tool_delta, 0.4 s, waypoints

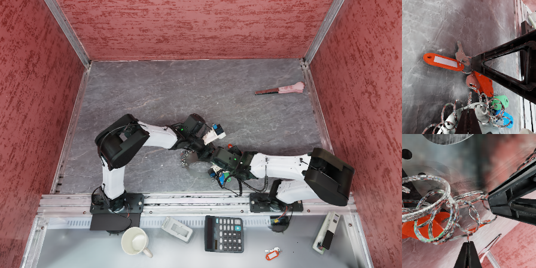R 128 924 378, 3 78 63, -52 -53 68, 1. L 64 932 380, 78 59 -19, 20 -53 -82, 1. Camera 968, 0 89 46, 100 1 0

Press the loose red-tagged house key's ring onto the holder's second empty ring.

R499497501501499499499 L501497502501501501499
